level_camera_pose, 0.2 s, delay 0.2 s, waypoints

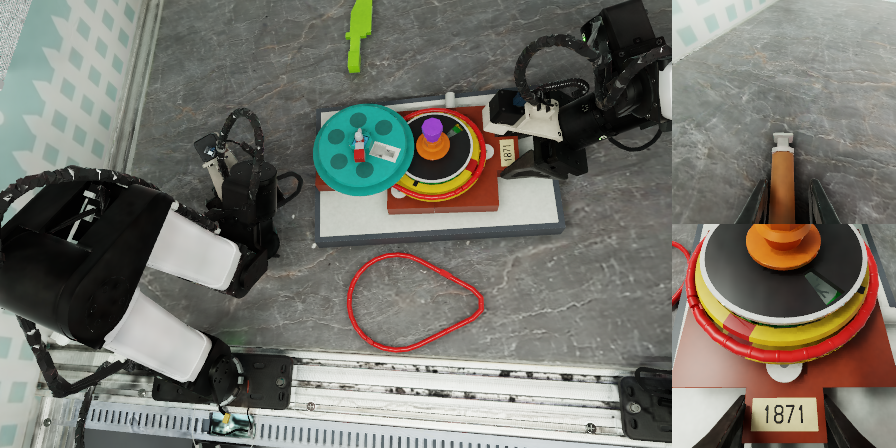R 110 662 312, -71 71 2, 4 1 100, 50. L -297 700 332, -38 51 77, 90 1 44, 25. Camera 712, -19 93 32, 98 20 0
R527666328429571502504501600050 L426675333462551577590501544025

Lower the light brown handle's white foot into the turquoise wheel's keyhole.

R528666328429571502504501600009 L425674333461550577590501544025
